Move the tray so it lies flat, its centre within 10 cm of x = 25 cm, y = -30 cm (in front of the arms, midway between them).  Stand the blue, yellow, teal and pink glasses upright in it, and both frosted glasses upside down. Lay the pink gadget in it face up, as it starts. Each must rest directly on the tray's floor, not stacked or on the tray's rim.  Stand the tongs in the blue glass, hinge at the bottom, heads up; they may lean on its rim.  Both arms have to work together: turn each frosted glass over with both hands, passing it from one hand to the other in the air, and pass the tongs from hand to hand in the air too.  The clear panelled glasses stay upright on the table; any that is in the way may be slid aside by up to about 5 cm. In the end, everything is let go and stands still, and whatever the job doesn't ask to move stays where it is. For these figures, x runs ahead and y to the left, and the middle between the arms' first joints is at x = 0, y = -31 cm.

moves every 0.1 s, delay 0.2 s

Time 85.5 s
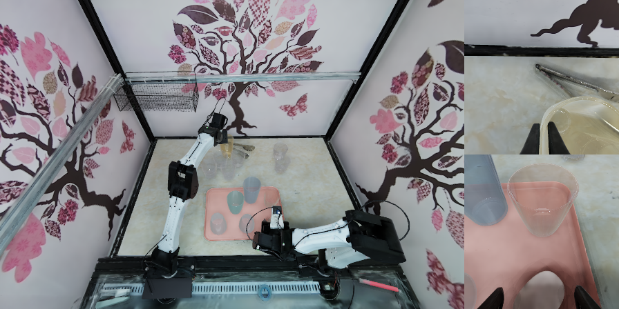C550 R541711331500561579600501499065 L478687437503576565600495502008

R501496501 L501455501509500498500
R501496502 L501463502508500498500
R500496502 L501478502506500499500
R500496502 L501497502
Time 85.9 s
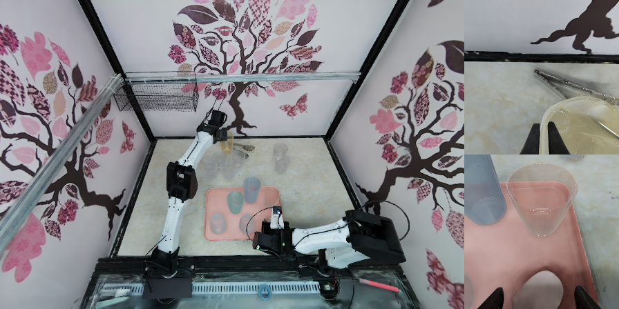C550 R541711331501561579600500499065 L478676437505572569600492501008

R499496501 L501510503
R499496501 L502514503
R500497501 L501514502
R500498502 L501514502
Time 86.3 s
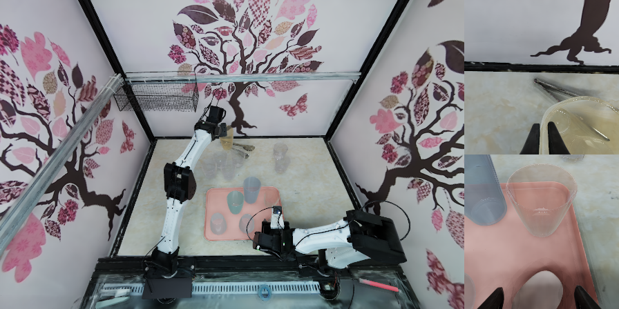C550 R541711331501561580600500499065 L477672437505569572600492501008

R499498501 L501514502
L501510501
L501508502
L500508501
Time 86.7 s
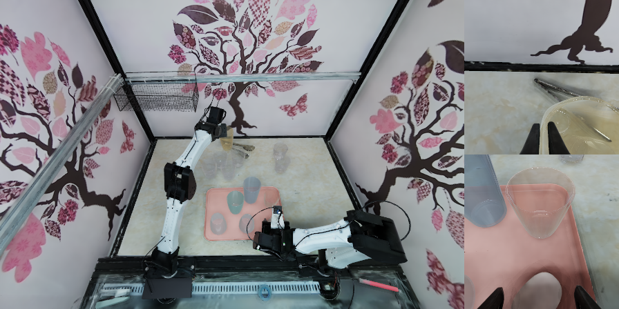C550 R541710331501560580600500499065 L477673437505569572600492501008

L500508501
L500507501
L500505500
hold
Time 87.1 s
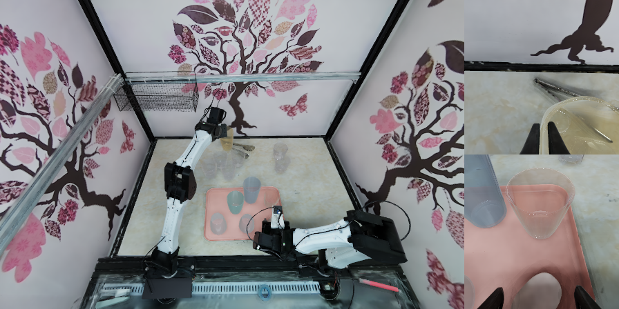C550 R541710331501560580600500499065 L477675437504570571600492501008

hold
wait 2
R499492503499495495500 L500493498
R500485505498490490500 L499487495501500499500
R496462513498482488500 L497470488503500498500
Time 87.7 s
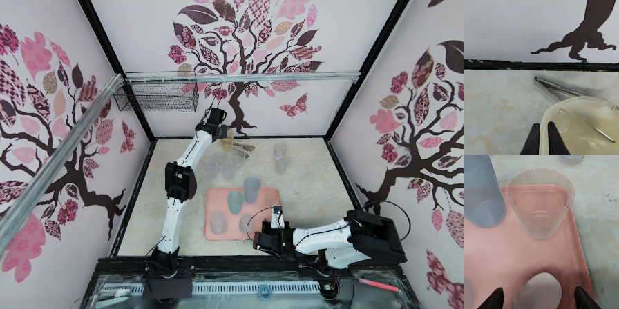C550 R541710331501560580600499499065 L477675437504570571600493501008

R491445518498476487500 L495453481505500498500
R483429526499471490500 L496435472507500497500
R475423530500467491500 L496416467509500496500
R471436542502465492500 L494425442508499497500
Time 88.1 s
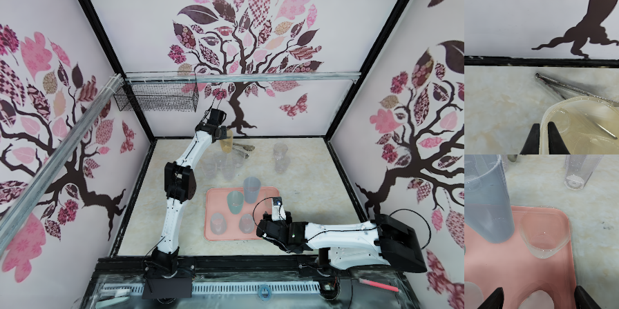C550 R540692339493557582599494512065 L477674435504571570600493501008

R465448551504464493500 L494446419505499498500
R465470563505464493495 L491471402499499500500
R461479571507463494495 L491477406499499499500
R461486577508464496490 L488479413499498498500
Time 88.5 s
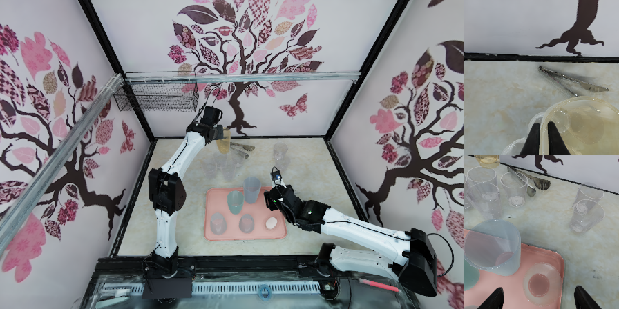C550 R539675356482558580594485532064 L474660412504571570600494500008

R461486580509465497490 L484485413497497499500
R461485581510465498490 L486499420498498499500
R463485582511466499490 L489512426
R466494580511467499490 L493534444500499498500
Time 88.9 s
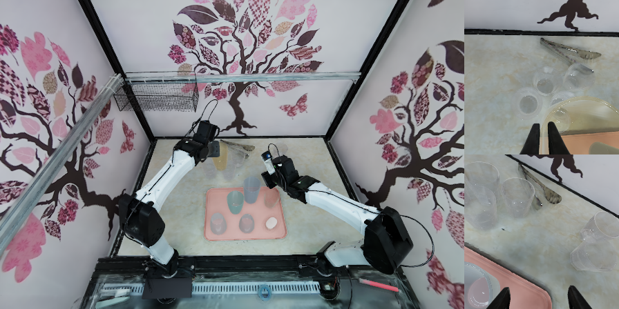C550 R536678383472563573582477552050 L471656385505572569600494499008

R468503577511467499494 L498545463502499496500
R470516571510467498500 L499550479502498496500
R472525567509468498500 L501547487502498496500
R474531561506469498500 L502534494504498496500
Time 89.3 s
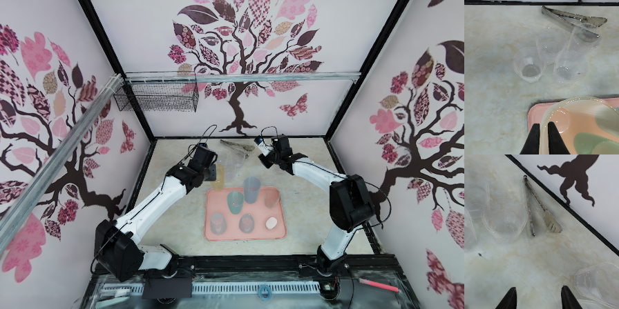C550 R532684410460563567567470568041 L469674367505576565600496498008

R476534557504470498500 L501525496504498497500
R479540547503474498500 L501513499504498497500
R482547539502478499500 L500508500504498497500
R484535526503483501500 L498504500502498498500
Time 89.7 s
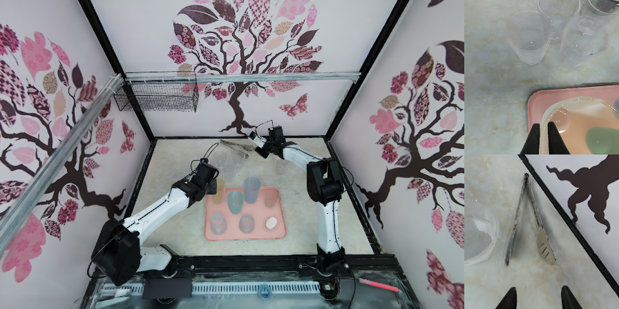C550 R528697433451564559549464579041 L468688364504577563600496498008

R485517520504487504500 L495503498
R487499509504490505500 L496500498
R488487506505492506500 L496500497
R490488502504493506500 L497500497
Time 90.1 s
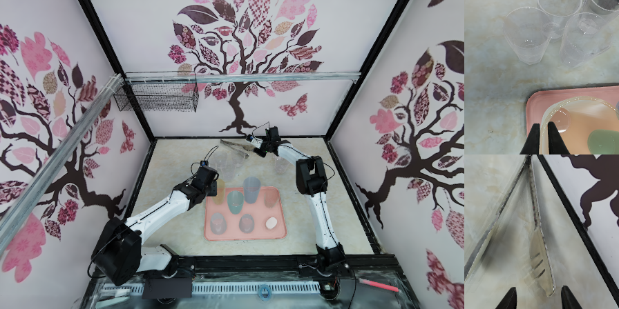C550 R527708441449566555541462583041 L468689364505576565600495498008

R491493500503493506500 L497500497
R491493499502494506500 L497500496
R491493500502494506500 L497500496
R492494500502495505500 L497500496
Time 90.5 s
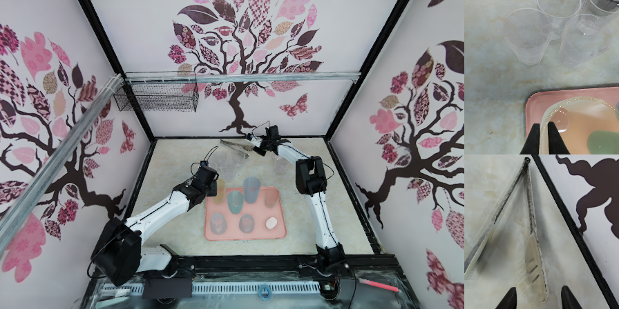C550 R526707441447565555540461583041 L469689364505576565600495498008

R493495501502496504500 L497500497
R494496501502497503500 L498500498
R496498501502498502500 L498500498
hold
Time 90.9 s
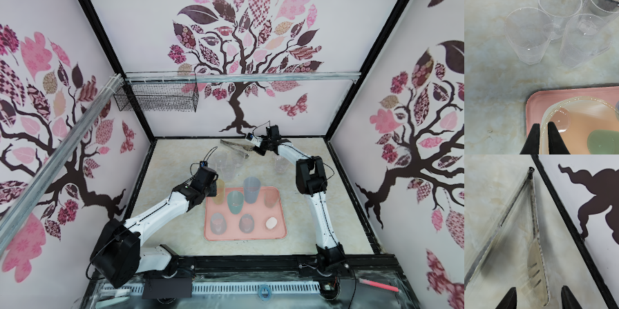C550 R525705441443562554538462584041 L468689364505576565600494499008

R500502501
R501504500
R501504499
R501503499
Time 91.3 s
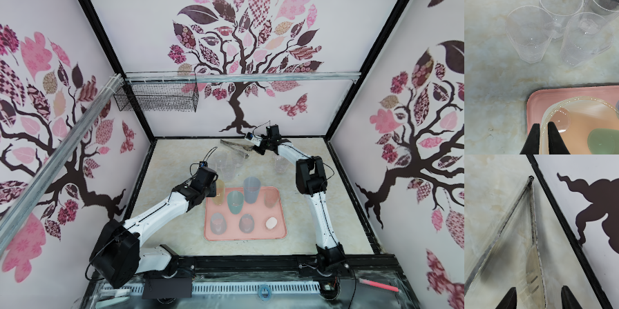C550 R524705442441560554537461584041 L468689363505576565600494499008

hold
hold
hold
hold
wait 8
